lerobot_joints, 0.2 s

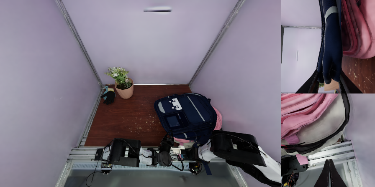R joints -114 79 50 -70 -31 -106, 6 -504 95, 53 -8 -84, -19 -98 -3, 0. L joints -95 118 51 66 -66 89, 116 -142 153, 88 -48 -1, -1 0 -100, 36. Camera -51 61 790, 64 1 -77, 0 -100 -1
{"right_j1.pos": -113.6, "right_j2.pos": 79.3, "right_j3.pos": 50.0, "right_j4.pos": -70.2, "right_j5.pos": -30.9, "right_j6.pos": -105.6, "right_grip.pos": 0, "left_j1.pos": -95.1, "left_j2.pos": 118.0, "left_j3.pos": 51.2, "left_j4.pos": 66.4, "left_j5.pos": -66.0, "left_j6.pos": 89.3, "left_grip.pos": 41}

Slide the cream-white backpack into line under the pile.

{"right_j1.pos": -113.8, "right_j2.pos": 82.8, "right_j3.pos": 44.8, "right_j4.pos": -63.4, "right_j5.pos": -33.2, "right_j6.pos": -108.9, "right_grip.pos": 0, "left_j1.pos": -95.2, "left_j2.pos": 115.2, "left_j3.pos": 52.4, "left_j4.pos": 72.4, "left_j5.pos": -67.1, "left_j6.pos": 89.1, "left_grip.pos": 0}
